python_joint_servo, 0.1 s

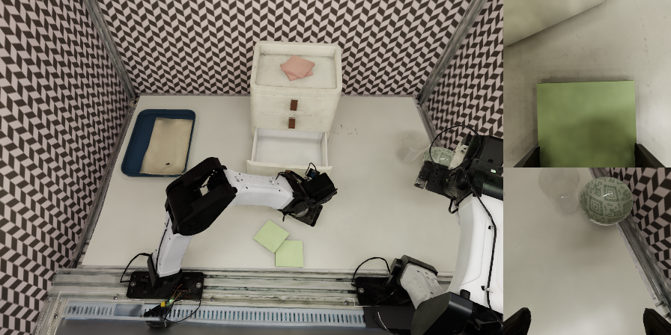R joints -24 50 54 -56 0 0, 219 -402 196, 54 -25 -80, -41 -91 1, 93. L joints -65 115 75 -31 -16 -36, 230 -65 16, 37 -16 -91, -43 -90 -2, 74. Camera -198 47 859, 57 4 -82, 3 -100 -2
right.servo_j([-0.414, 0.876, 0.937, -0.975, 0.003, -0.001])
right.gripper.move(0.093)
left.servo_j([-1.133, 2.006, 1.310, -0.548, -0.281, -0.622])
left.gripper.move(0.074)

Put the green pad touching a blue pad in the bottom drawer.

right.servo_j([-0.245, 0.785, 0.865, -1.093, 0.037, 0.034])
right.gripper.move(0.094)
left.servo_j([-1.167, 1.893, 1.332, -0.660, -0.377, -0.704])
left.gripper.move(0.033)
